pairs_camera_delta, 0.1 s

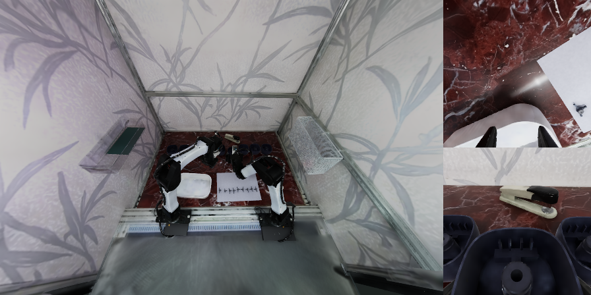R 93 46 994, -6 -55 83, 100 -4 5, 84. L -79 125 848, -2 60 80, 84 44 -31, 38. Camera 867, 2 -63 -78

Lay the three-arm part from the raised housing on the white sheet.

R: position x=-3 y=-2 z=+0 rotation rx=+0.2 ry=+1.2 rz=+0.6 grip=-7 | L: position x=+3 y=-7 z=-5 rotation rx=+1.1 ry=+1.4 rz=-1.7 grip=+1
